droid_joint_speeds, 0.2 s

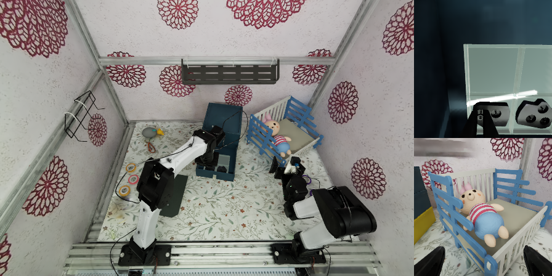R joints 6 90 9 78 15 2, 357 -311 143, 99 -15 -4, -15 -99 -1, 94. L joints -36 120 105 -67 -4 -25, 360 54 105, 17 -3 -99, -19 -98 0, 6. Camera -116 62 882, 64 -1 -77, -1 -100 0

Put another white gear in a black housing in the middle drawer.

[0.00, 0.00, 0.00, 0.00, 0.00, 0.00, 0.00, 0.00, 0.01, -0.01, 0.01, 0.00, 0.00, 0.80]
